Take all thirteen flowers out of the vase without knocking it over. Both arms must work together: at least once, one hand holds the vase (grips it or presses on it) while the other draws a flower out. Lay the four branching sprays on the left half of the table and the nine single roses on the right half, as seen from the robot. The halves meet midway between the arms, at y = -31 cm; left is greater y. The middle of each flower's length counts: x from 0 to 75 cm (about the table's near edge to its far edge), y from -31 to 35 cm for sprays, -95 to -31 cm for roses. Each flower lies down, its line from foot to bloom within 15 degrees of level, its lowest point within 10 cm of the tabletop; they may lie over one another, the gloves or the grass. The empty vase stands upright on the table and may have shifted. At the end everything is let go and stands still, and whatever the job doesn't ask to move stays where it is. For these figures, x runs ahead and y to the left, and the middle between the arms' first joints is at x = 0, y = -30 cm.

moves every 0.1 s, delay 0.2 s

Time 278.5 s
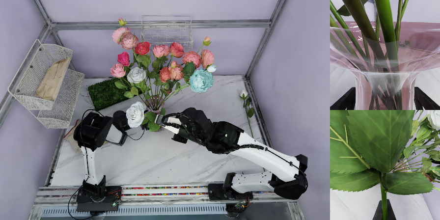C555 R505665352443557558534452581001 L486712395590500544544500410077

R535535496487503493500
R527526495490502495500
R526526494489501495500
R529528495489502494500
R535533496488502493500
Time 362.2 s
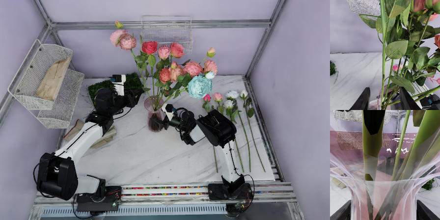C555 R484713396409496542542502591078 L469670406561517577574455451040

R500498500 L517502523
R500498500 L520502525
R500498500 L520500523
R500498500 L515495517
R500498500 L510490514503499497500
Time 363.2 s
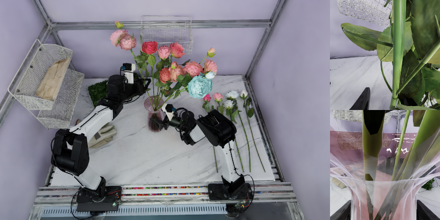C555 R484713396409496542542502591078 L477674418562521575574453452030

R500498500 L502490502503500498500
R500498500 L502491502503500499500
L501494502
L501497501501500499479
L500501500500500500479
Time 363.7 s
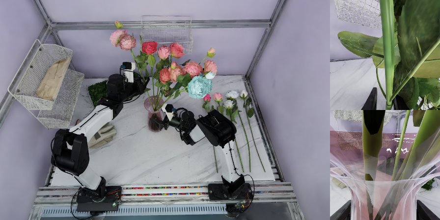C555 R484713396409496541541502591078 L477671418563518576573453451021

L500502500499500500494
L500502500
L500502500
hold
L498492503
L495482506
L491467510
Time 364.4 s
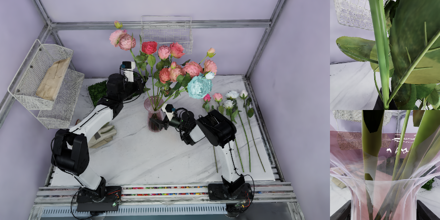C555 R484713396409496542542502591078 L477670419562518576574455451001

L489456510
L483449510501501500499
L480448509501501500500
L478449505502501499500
L477450503503502499500
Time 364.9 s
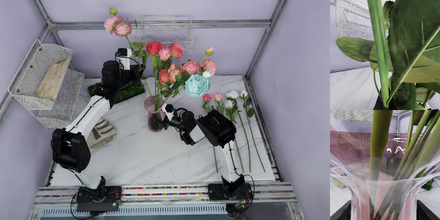C555 R484713396409495542542501591078 L473651424562514577573453450001

L475451498503502498500
L474450496504502498500
L472451492505502498500
L471452489505502497500
L470457485504503497500
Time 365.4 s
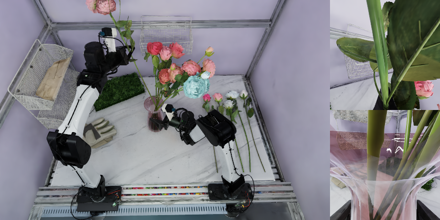C555 R484713396409495542542501591078 L463627426562504579571454447001

L470460484504503497500
L480478488502503498500
L491494492499503500499
L500506496497503501499
L501506497498502502500
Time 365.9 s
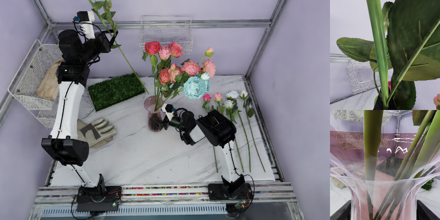C555 R484713396409495542542501591078 L452610422562495579568454443001

L500505498
L500504498
L499503498
L499502499
L498501499
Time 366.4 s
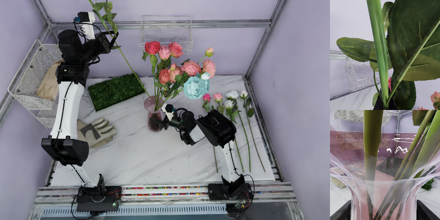C555 R484713396409495542542501591078 L453612421563497577567453443001

L498500499
L498499499
hold
hold
hold
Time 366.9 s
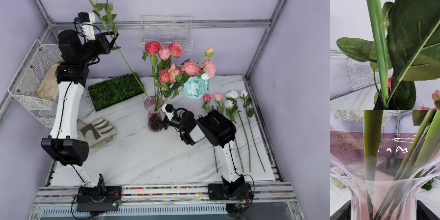C555 R484713396409495542542501591078 L452612421563497577568454443001

L498500499497499502499
L497500499494499504499
L493511498489497507499
L491527498484495509499
L490549499480493510499
L489560500479492510499
